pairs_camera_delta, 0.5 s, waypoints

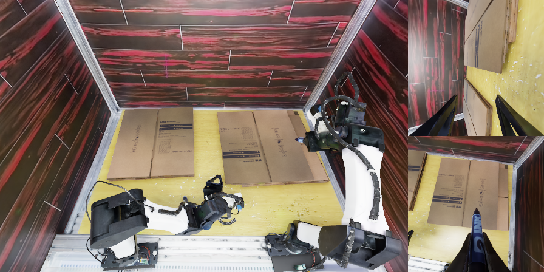R 374 18 721, -7 5 100, 99 -12 7, 18. L 59 193 812, 32 -49 81, 6 86 50, 64. Camera 874, -1 -61 -79

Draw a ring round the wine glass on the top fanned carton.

R: position x=-3 y=+5 z=-4 rotation rx=-0.2 ry=-0.9 rz=+0.0 grip=-18 | L: position x=+0 y=+0 z=+0 rotation rx=-0.2 ry=-0.3 rz=+0.0 grip=+1
